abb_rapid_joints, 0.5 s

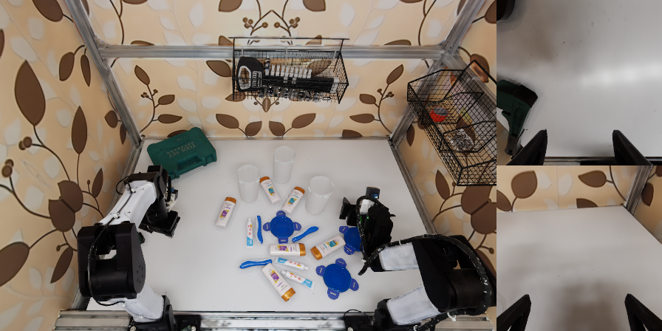R joints 4 88 16 53 12 4, 368 -310 79, 93 -13 -34, -14 -99 0, 94. L joints 4 92 65 -67 -6 17, 258 346 82, -8 11 -99, -22 -97 -9, 63. Camera -119 61 887, 63 1 -78, 0 -100 -1
T_ROB_R: MoveAbsJ [4.2,88.4,15.6,52.9,11.9,4.1], vmax, fine, tool0;
T_ROB_R: g_MoveTo 94.2;
T_ROB_L: MoveAbsJ [4.0,92.3,65.1,-66.5,-6.3,17.2], vmax, fine, tool0;
T_ROB_L: g_MoveTo 62.6;

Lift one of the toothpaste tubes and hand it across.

T_ROB_L: MoveAbsJ [-12.5,86.5,59.8,-66.8,-3.8,16.8], vmax, fine, tool0;
T_ROB_L: g_MoveTo 50.3;
